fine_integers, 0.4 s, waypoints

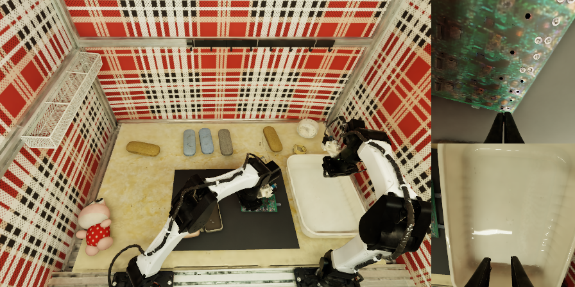R 314 -361 174, 16 2 -99, 9 -100 0, 20. L 257 -59 38, -3 6 -100, -95 -32 1, 3. Camera -128 80 895, 64 -3 -77, -2 -100 1
31376,-36079,17435,-31192,-1436,-2484,1953,25724,-5877,3751,-25247,18154,829,343

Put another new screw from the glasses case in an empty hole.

31380,-36056,17435,-31171,-1449,-2513,1992,26020,-5875,2954,-25250,18146,804,0
